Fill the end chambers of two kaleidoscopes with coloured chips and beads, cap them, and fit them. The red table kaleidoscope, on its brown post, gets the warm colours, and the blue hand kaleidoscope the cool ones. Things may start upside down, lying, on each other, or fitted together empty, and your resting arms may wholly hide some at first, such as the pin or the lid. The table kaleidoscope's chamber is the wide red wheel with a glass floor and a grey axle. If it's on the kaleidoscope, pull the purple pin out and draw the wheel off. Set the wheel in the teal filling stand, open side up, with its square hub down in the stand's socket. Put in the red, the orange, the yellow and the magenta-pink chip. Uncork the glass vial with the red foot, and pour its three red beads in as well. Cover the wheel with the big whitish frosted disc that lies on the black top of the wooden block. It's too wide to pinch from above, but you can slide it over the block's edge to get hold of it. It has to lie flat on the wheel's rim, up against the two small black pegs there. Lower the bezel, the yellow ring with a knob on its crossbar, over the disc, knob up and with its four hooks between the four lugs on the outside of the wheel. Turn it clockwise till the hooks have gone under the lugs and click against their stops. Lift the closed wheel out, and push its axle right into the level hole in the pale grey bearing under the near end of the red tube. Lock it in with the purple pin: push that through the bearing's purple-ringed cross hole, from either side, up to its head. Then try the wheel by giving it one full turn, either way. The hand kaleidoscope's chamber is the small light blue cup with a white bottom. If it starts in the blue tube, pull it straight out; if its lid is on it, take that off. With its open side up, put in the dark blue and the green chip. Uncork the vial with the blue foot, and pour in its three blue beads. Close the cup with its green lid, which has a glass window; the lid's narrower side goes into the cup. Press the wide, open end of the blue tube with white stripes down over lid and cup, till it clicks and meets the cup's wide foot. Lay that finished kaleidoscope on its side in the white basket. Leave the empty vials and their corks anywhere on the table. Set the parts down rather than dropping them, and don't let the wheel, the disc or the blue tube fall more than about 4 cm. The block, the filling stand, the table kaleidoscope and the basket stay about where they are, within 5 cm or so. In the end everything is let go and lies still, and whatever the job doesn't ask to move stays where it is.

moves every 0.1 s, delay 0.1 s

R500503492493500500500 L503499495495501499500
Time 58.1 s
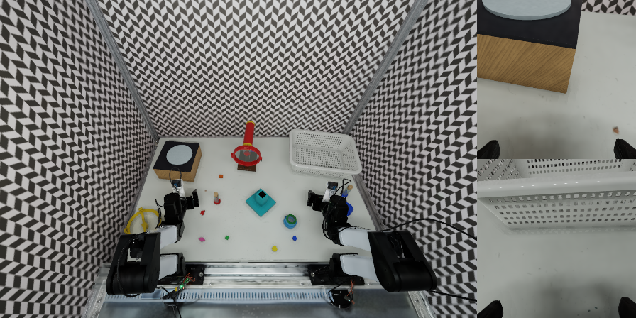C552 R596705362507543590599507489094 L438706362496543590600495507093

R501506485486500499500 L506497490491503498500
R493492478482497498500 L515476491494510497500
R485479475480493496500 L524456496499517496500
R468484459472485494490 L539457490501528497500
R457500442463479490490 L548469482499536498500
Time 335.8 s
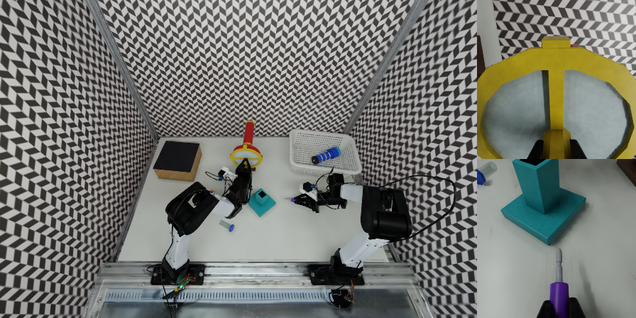C552 R564705355415550518522503597014 L510678388512498599490400499021

R482435550498496501490
R476450553495496502490
R474461557493496502490
R469469562494497501490
R465471565497497501490
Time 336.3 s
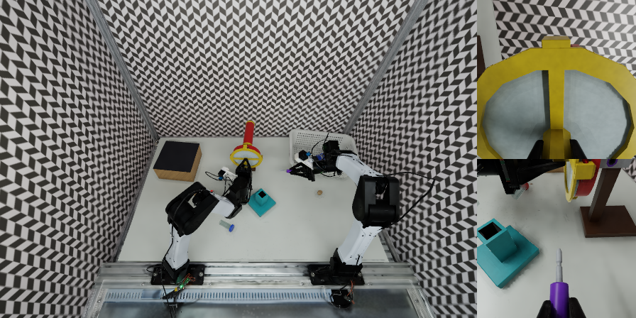C552 R556684384414549514515499599014 L510678388512498599490400499021

R457479561498498501490
R451487555499498501490
R453494535497499501490
R457495519496501501490
R467493507497502501490
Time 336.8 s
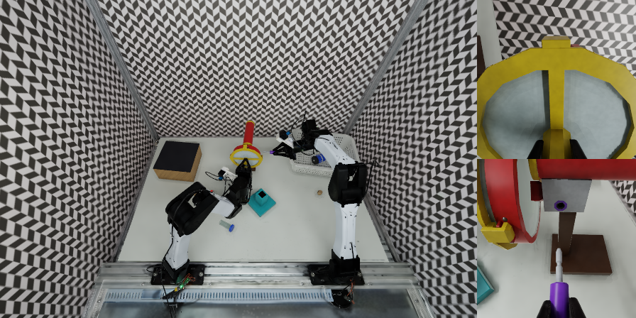C552 R539682403413549509510499600014 L510678388512498599490400499021

R473487507
R479486509502502502490
R482486508502502502490
R488487508502502502490
R492488508503501501490
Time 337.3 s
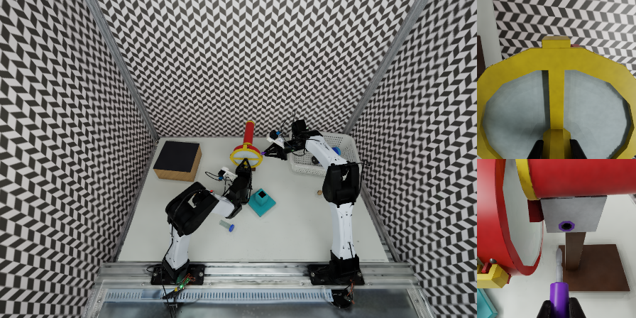C552 R530683403413549507511505599014 L510678388512498599491400500021

R495488508504501501490
R496488507504501501490
R496488506503501501490
R496488505504500501490
R496488505504500501490
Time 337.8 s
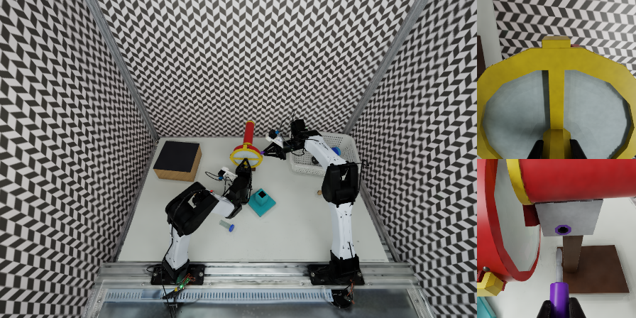C552 R530682404413549508512505599014 L510678388512498599491400500021

R496492503503500501490
R498496501
R499498500
hold
hold
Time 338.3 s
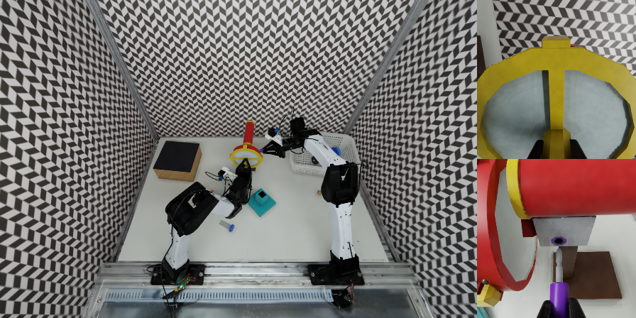C552 R529680405413548509512502599014 L510678388512498599491400500021

hold
R498499500
R496500500500499500490
R494500501501498500490
R492500502
R492502502
R493506501500498500490
R493507501
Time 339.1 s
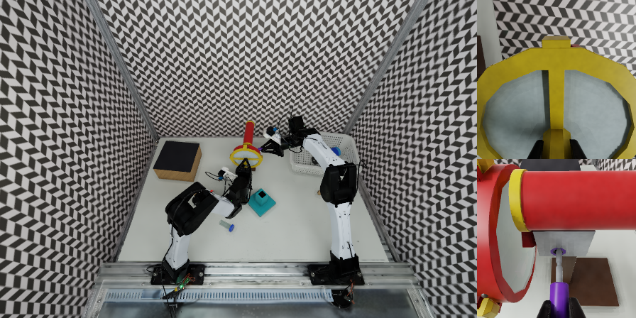C552 R526678406412547509510500599014 L510678388512498599491400500021

R491506501
R491506501
R491506501
R491505500
R491505500
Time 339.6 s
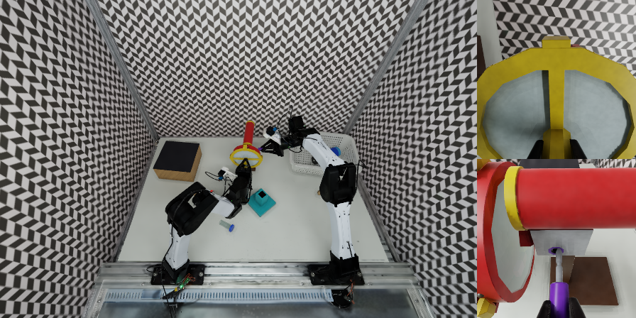C552 R527679406413548509511500599014 L510678388512498599491400500022

R491505499
R491505499
R492504499
R492504499
R492503499
R493502498
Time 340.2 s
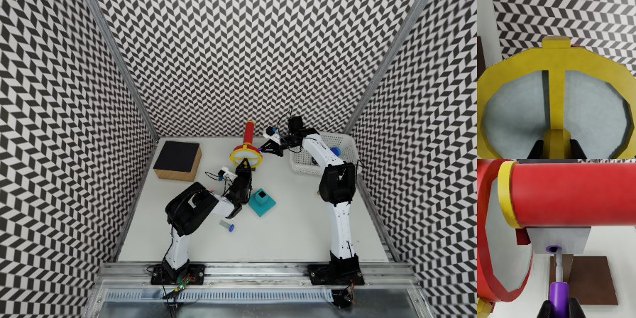C552 R526680407413548509511501599014 L509678388512499599491400500022

R493501497
R493500497
R493500497
R496501497
R499501496
R501501495499499500490
R504501494
R503501494
R503501494
R503501494
R503501494
R503501494
R503501494
R503500495
R503496497
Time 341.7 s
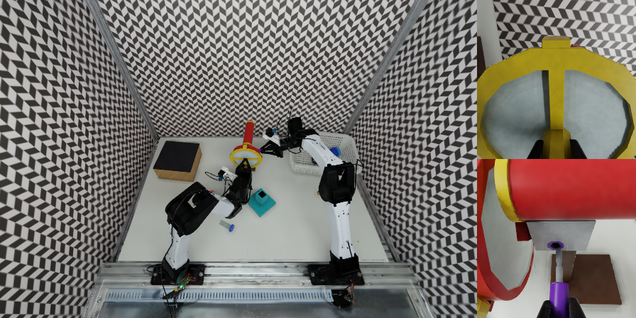C552 R526682406413549508510502599014 L509678388512499599491400500022

R503494498
R503493498
R503493499
R503494500
R503493500
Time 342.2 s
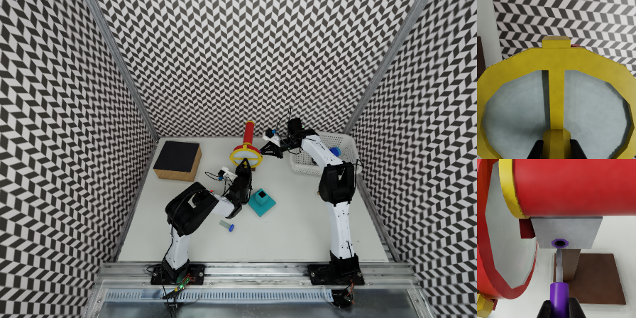C552 R526682405413549507509503600014 L509678388512499599491400500022

R503494501
R502494501
R501495501
R501497501
hold
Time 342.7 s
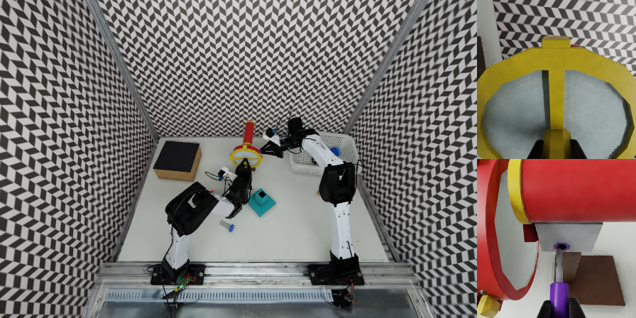C552 R526681405413548507509502600014 L509678388512499599491400500022

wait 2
R499499501
R497498501
R495498501501500501490
R493498502
R493498503502499501490
R491499503
R492499502
R492500502
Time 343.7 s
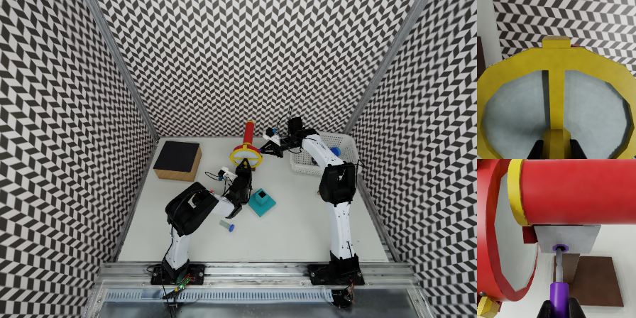C552 R526680405413548507509501600014 L509678388512499599491400500022

R493501502
R493501502
R493500502
R494501502
R494501502
R494502501
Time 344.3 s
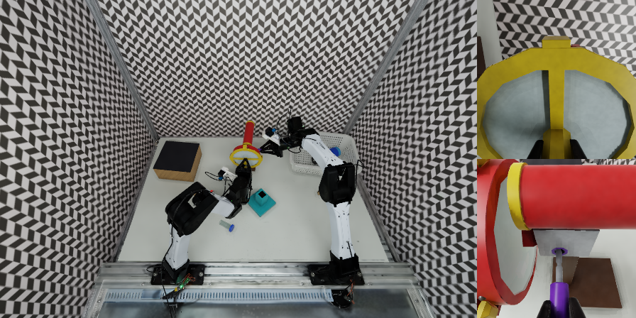C552 R525680405413548508509500600014 L509678388512499599491400500022

R495502501
R496501501
R497501500
hold
hold
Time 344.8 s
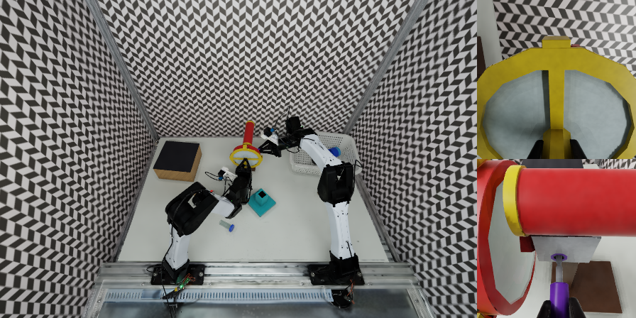C552 R524680406413548508509499600014 L509678388512499599491400500022

R502501499
R502501499
R502501499
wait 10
R498500500500501500508
R496500502501502500500
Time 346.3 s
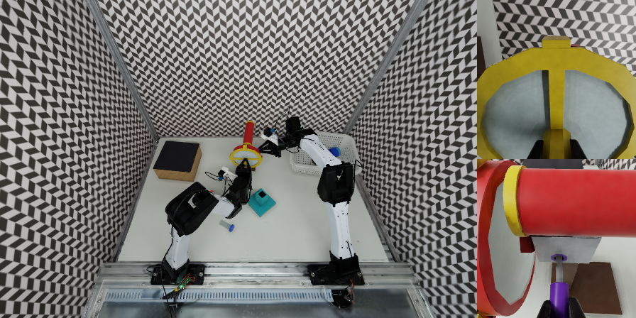C552 R524680406412547508508499600014 L509678388512499599491400500022

R496500501500503500500
R496500499499504499500
R497500499500504497500
R498499499500504496500
R496499500500503495500
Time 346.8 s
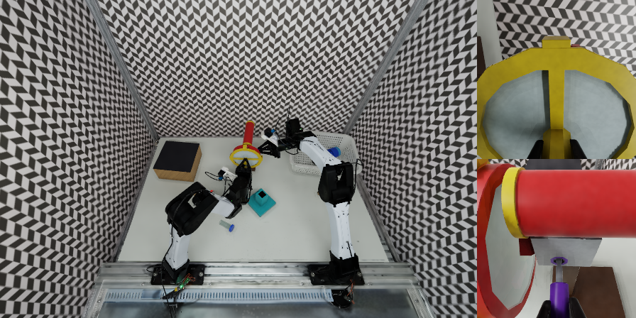C552 R523681406410543507509501600015 L509678388512499599491400500022

R494499500500503495500
R491499500500503495500
R489499501500503495500
R490499501500502495500
R490499501501502495500
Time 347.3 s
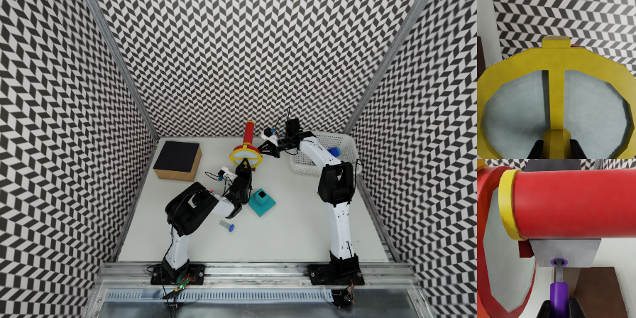C552 R522681406410543507510503599015 L509678388512499599491400500022

R489499501501502495500
R487499502501502495500
R485499502501501496500
R484499502501501496500
R486500502501501497500
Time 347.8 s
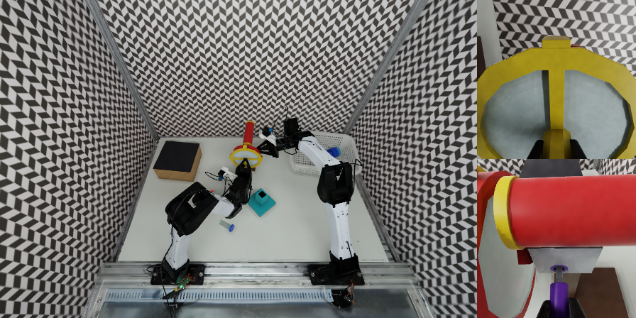C552 R521680406411544508511503599015 L509678388512499599491400500022

R488500501501501497500
R490500501501501497500
R490500501502501497500
R490500501502500497500
R490500502502500496500
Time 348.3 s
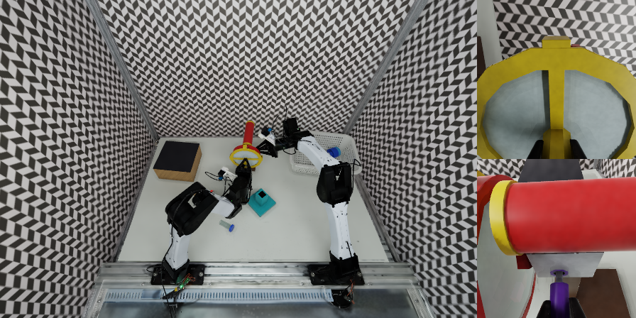C552 R520680406411544508511505599015 L509678388512499599491400500022

R491500501502500497500
R492501501503500498500
R496501501
hold
hold
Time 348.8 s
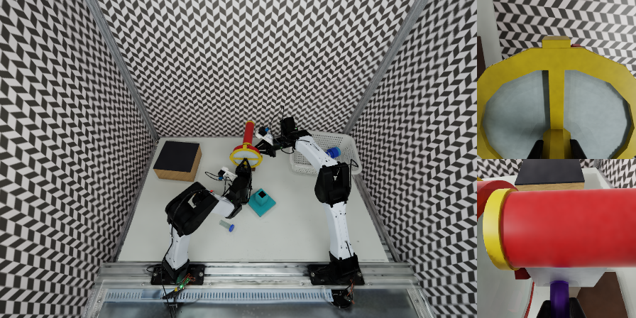C552 R518680406412546508511503599015 L509678388512499599491400500022

R500501500501500499514
R500501500501500499514
R501501501500501499510
R509502505
R511502505499503499500
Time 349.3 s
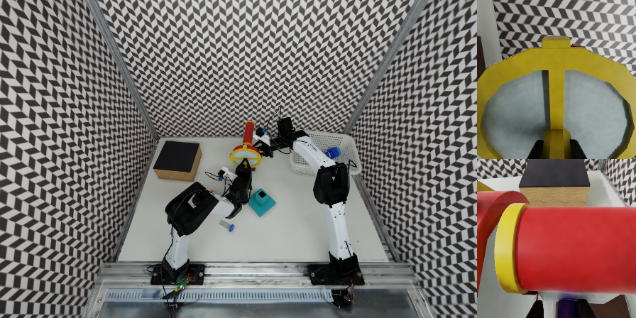C552 R514680405411546507509502600028 L509678388512499599491400500022

R510503504
R513500504499503499500
R517497504499504499500
R522491501499505499500
R526487496498505499500
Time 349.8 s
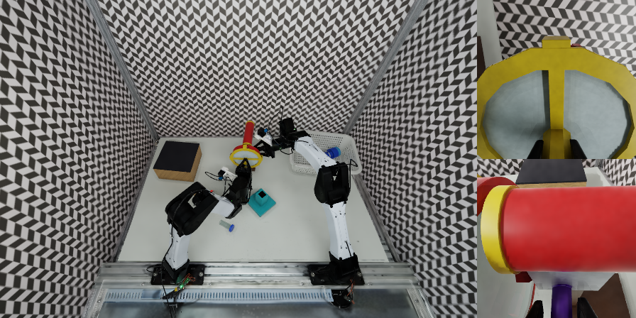C552 R518682406412547508511504599028 L509678388512499599491400500022

R530478493499504500500
R533470493500503500500
R535469493502502500500
R534472493
R527476493 L500499501501499510490
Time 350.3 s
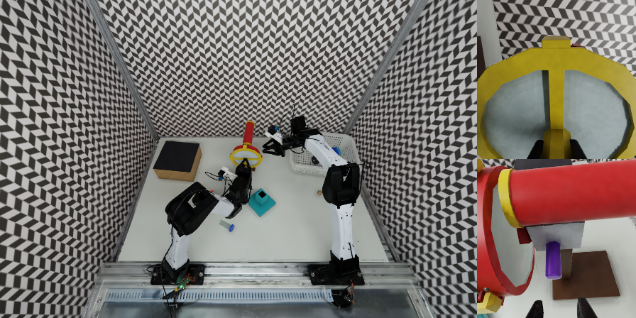C552 R531677406413548513518506598028 L509678388512499599491400500022

R521477493503498501500 L500500501502499520490
R513478493504498502500 L500500501504498540490
R508480494504497502500 L500500501506498555490
R504480494504498502500 L500500501508497566490
R502481494503498502500 L499499501509497572490
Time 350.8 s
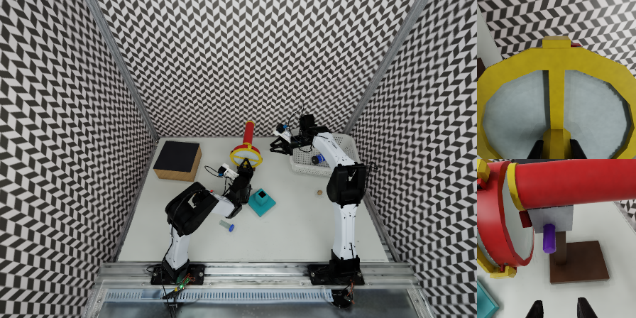C552 R537675406414549513518505598028 L510679388512499599526403496022

R501482496503498502500 L499499501509497575490
R501482496503498502500 L499499501509497576490
R501482496503499502500 L500499500509497577490
R501483497503499502500 L500499500509497577490
R501485497 L500499501509497578490
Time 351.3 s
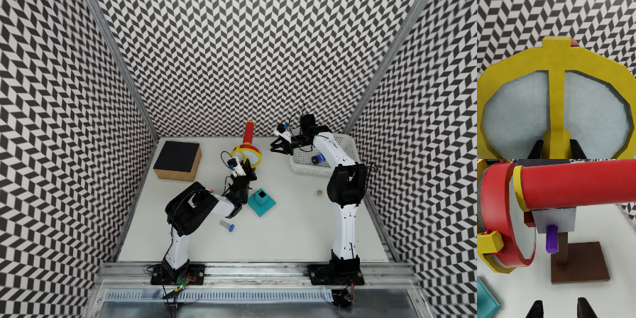C552 R538674405413548513517504598028 L509681388512498599590458489022

R500488498 L499499501509497578490
R500493499 L499499501509497577490
R500498500 L499499501509497577490
R500501500 L499499501509497577490
L499499501509497577490
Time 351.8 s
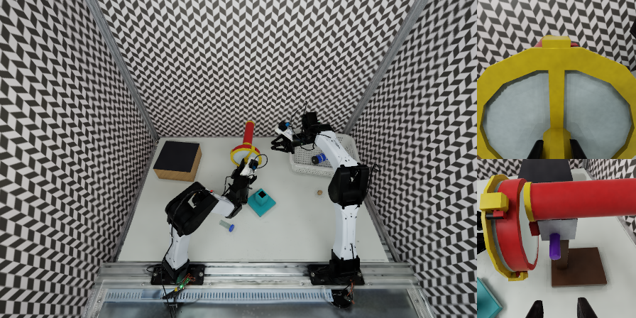C552 R538670404412546513516502599028 L507681388512498599583555491022

L500499501509497577490
L500499501509497577490
L500500501509497572490
L500500501508498567490
L500500501507498555490
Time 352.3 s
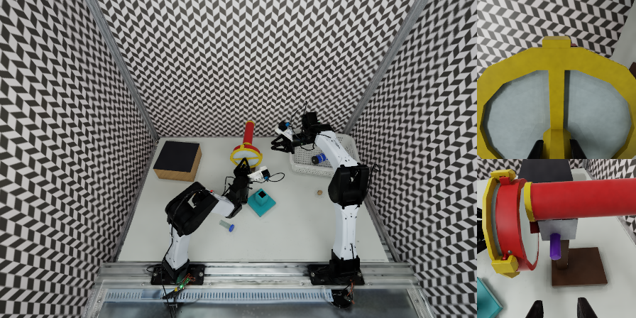C552 R538670404412546513516502599028 L506680389512498599510599500022

L500500501505498546490
L500500500504499530490
L500500501502499518490
L500500501501499509490
L500500500500499504490
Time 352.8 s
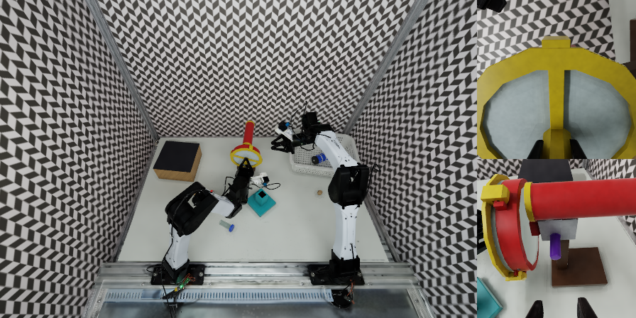C552 R538670404412546513516502599028 L506679389512499599473596505022

L500500501500499504490
L499501501501499506490
L499501501501499505490
L500500501500499503490
L500500500500500501517
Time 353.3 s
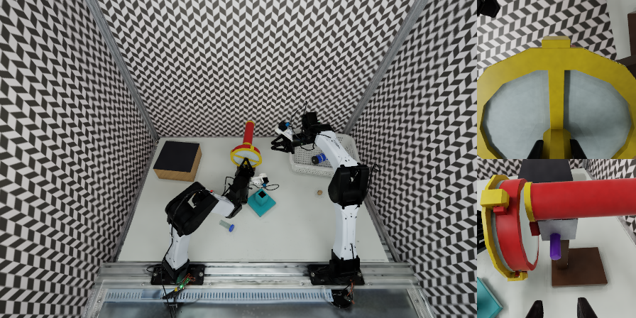C552 R538670404412546513516502599028 L506679389512499599466594506022

L500501501500500500517
L500500501500499500515
L499498500
L498497500
L497499501
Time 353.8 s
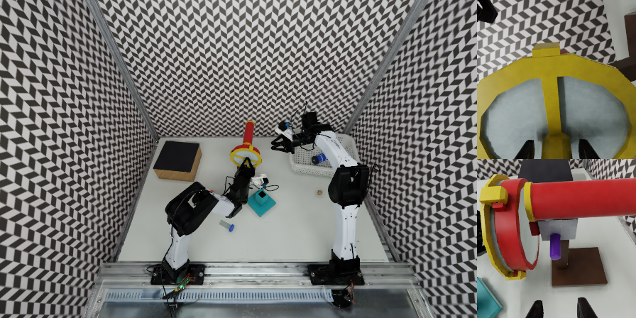C552 R538670404412546513516502599028 L506680389513500599465593505037

L497499501500499488500
L498499500498499478500
L498499500496500458500
L499499500494501443500
L499499500493501433500
